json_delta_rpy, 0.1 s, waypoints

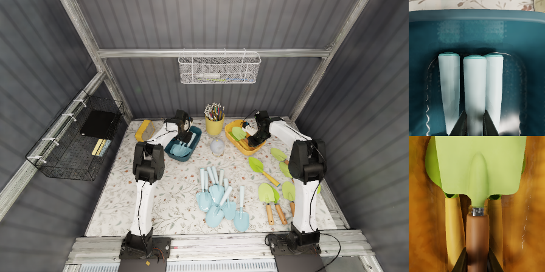R 492 -228 46, 23 14 -96, 53 -85 0, 23. L 546 165 39, 36 -15 -92, -40 -92 -1, 19. Camera -49 60 799, 63 -1 -78, -2 -100 -1

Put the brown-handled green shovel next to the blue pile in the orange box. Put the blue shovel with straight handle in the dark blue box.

{"right": {"position": {"x": -0.1, "y": 2.0, "z": -1.3}, "rotation": {"roll": 0.5, "pitch": -0.1, "yaw": 0.5}, "grip": 0.00}, "left": {"position": {"x": 3.3, "y": -1.2, "z": -0.8}, "rotation": {"roll": -0.6, "pitch": -0.1, "yaw": -0.4}, "grip": 0.00}}
